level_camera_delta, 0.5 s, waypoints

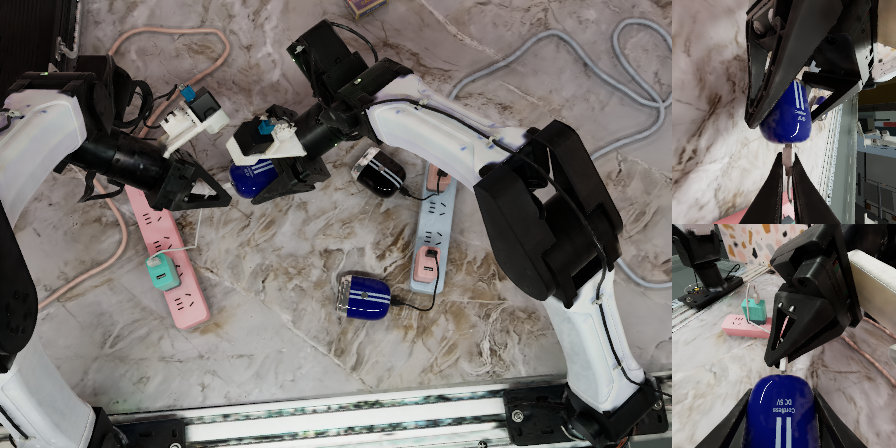R -107 741 247, -79 47 -40, -46 -2 89, 57. L -147 736 220, 78 60 -19, 41 -72 -57, 8. Camera 813, 1 97 24, 100 -1 0

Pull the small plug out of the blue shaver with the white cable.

R546526584501525479460 L508521478509503523492
